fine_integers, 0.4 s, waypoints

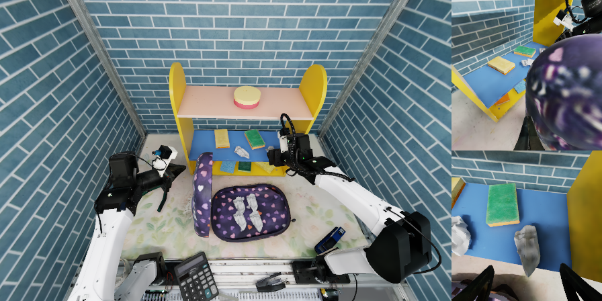R 416 -179 210, 76 12 -64, 16 -99 0, 80. L 286 206 288, 60 -72 -35, -77 -64 1, 0. Camera -57 61 798, 64 -1 -77, -1 -100 1
41646,-17857,20972,-27707,-2228,-13072,8025,28559,20623,28780,20360,-9398,14018,0

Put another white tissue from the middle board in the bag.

45989,-17453,15855,-27740,-2342,-13049,8148,28559,20622,28792,20367,-9385,14007,0
